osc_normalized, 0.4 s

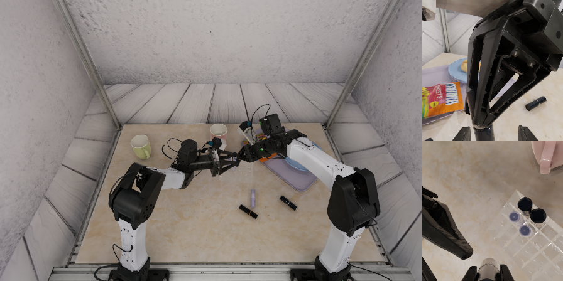R 402 -55 182, 28 62 -74, 60 -71 -37, 19. L 381 -19 183, 19 -98 -9, -98 -20 8, 38. Camera -135 61 887, 66 0 -75, 0 -100 0

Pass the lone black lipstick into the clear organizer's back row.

[0.061, -0.002, -0.003, -0.141, -0.155, 0.253, 1.00, -0.075, 0.284, 0.069, 0.050, -0.100, 0.178, 0.16]
